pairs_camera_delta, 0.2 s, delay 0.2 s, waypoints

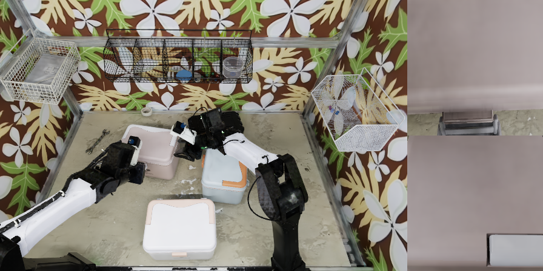R -92 47 888, -82 23 52, 17 -78 60, 63. L -231 113 847, 13 -4 99, 98 18 -13, 32. Camera 876, 0 -63 -78

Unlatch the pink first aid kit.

R: position x=+2 y=-21 z=-27 rotation rx=+21.4 ry=-7.1 rz=-10.3 grip=+1 | L: position x=+0 y=-1 z=+6 rotation rx=+3.1 ry=+0.1 rz=-2.4 grip=-1
